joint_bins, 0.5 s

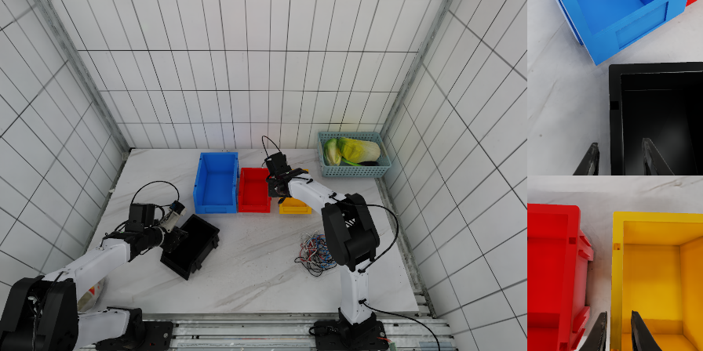R joints 25 116 87 -32 14 22, 464 -125 83, 53 -1 -85, 0 -100 2, 24. L joints -5 73 32 -14 18 22, 293 223 67, 51 -36 -79, -55 -83 3, 38. Camera -112 -56 878, 63 0 -78, 0 -100 0

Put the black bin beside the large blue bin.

127 114 143 100 128 127 64 128 128 128 127 128 127 55
